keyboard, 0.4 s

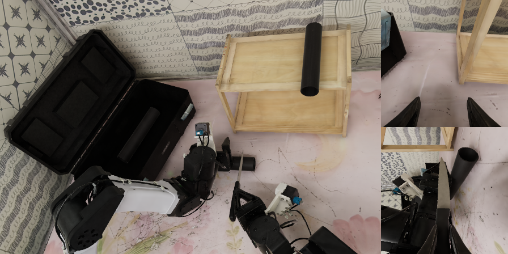R -123 782 325, -44 22 87, 9 98 -20, 18. L -181 817 507, 18 39 90, 98 -3 -18, 61. Camera 866, -25 79 56, 95 30 0

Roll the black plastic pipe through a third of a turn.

R> d1 w7 x18 L> d1 r5 w3 i1 x1
